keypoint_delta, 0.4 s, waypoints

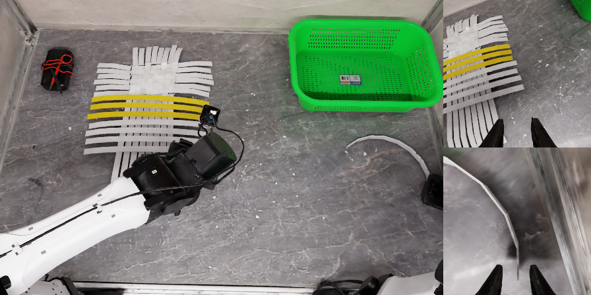R 507 833 242, 10 96 26, 93 0 -37, 28. L -41 692 294, 9 75 66, 95 14 -29, 28. Camera 859, 1 92 40, 100 -1 0

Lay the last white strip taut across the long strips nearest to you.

R503509505517499495486499509 L500500500505501498496500501
